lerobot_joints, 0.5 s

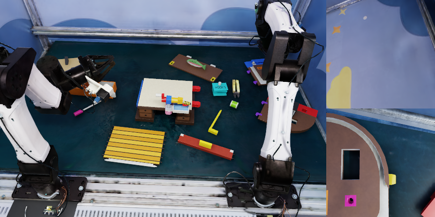R joints -5 139 138 -80 29 70, 483 -433 126, 6 -50 -87, -98 -19 4, 62. L joints 0 95 25 85 55 99, 347 164 204, 55 -83 12, 36 10 -93, 29. Camera -296 -34 686, 67 3 -74, 4 -100 0
{"right_j1.pos": -5.3, "right_j2.pos": 138.6, "right_j3.pos": 137.7, "right_j4.pos": -80.0, "right_j5.pos": 28.6, "right_j6.pos": 70.3, "right_grip.pos": 64, "left_j1.pos": 0.3, "left_j2.pos": 95.0, "left_j3.pos": 25.0, "left_j4.pos": 84.8, "left_j5.pos": 55.3, "left_j6.pos": 99.2, "left_grip.pos": 30}

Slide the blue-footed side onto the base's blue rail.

{"right_j1.pos": -5.3, "right_j2.pos": 138.7, "right_j3.pos": 138.0, "right_j4.pos": -78.0, "right_j5.pos": 28.5, "right_j6.pos": 70.4, "right_grip.pos": 65, "left_j1.pos": 0.3, "left_j2.pos": 95.0, "left_j3.pos": 25.0, "left_j4.pos": 84.8, "left_j5.pos": 55.4, "left_j6.pos": 99.2, "left_grip.pos": 30}
